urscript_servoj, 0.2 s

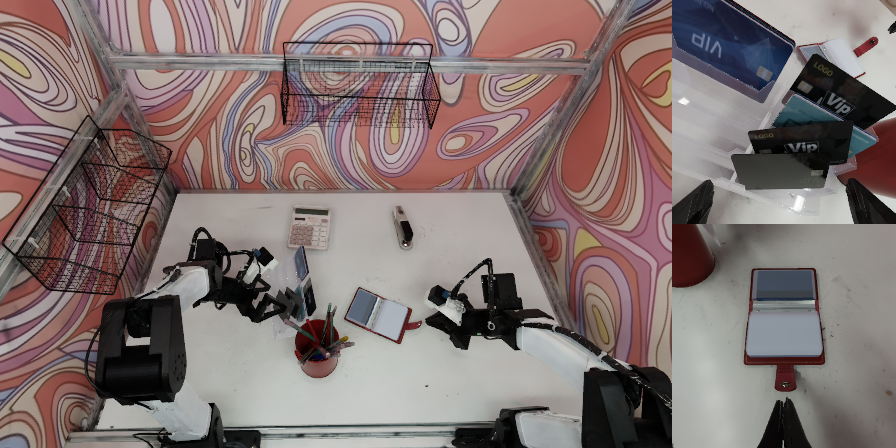R joints 4 74 29 -18 -40 -51, 250 -180 76, 32 66 -68, 90 -43 0, 0. L joints 4 95 52 -35 48 46, 310 197 87, 19 -74 -65, -78 -52 36, 93. Camera -115 59 891, 63 -2 -77, -1 -100 1
servoj([0.0688, 1.2866, 0.5145, -0.3154, -0.6932, -0.8848]) # right
rq_move(255) # right
servoj([0.0656, 1.6582, 0.9061, -0.6120, 0.8431, 0.8091]) # left
rq_move(1) # left

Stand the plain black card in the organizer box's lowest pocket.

servoj([0.0369, 1.6644, 0.8573, -0.4863, 0.8496, 0.7257]) # left
rq_move(0) # left
